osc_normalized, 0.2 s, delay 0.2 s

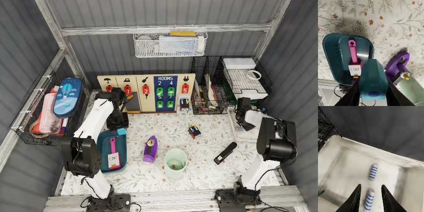R 372 -486 68, 21 -62 -75, -96 -27 -4, 39. L 317 250 165, -1 -1 -100, 20 -98 1, 42. Camera -112 57 900, 61 -1 -79, -4 -100 -2

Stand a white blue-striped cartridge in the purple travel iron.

[-0.001, -0.002, -0.002, -0.009, 0.000, -0.001, 0.11, 0.000, 0.000, 0.000, 0.000, 0.000, 0.000, 1.00]
